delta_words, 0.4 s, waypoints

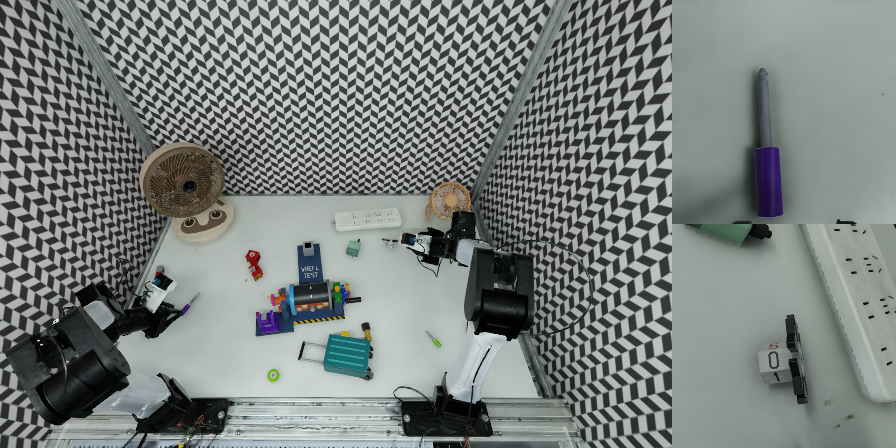R 227 789 567, -57 61 55, 22 -53 82, 22. L -458 814 362, 32 78 54, 86 -1 -50, 31. Camera 871, -1 77 64, 100 1 0

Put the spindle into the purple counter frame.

R down 8 away 14 tipaway 7 ccw 5 open 1 L left 11 down 1 near 5 tipaway 1 ccw 3 close 1
